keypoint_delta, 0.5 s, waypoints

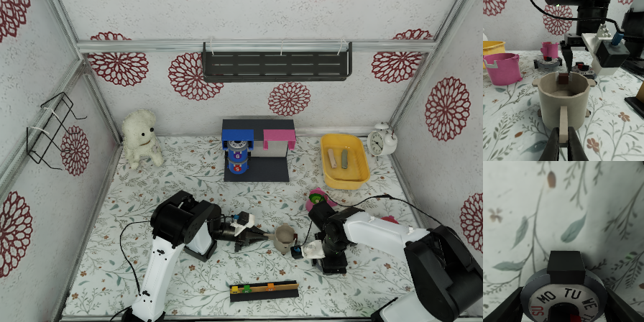R 261 877 333, 4 100 0, -3 1 100, 77. L 71 861 404, 99 7 -9, -9 -1 -100, 7. Camera 897, 0 77 64, 100 0 0

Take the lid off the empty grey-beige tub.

R503488497491500488492500515 L500500499501500509499500495
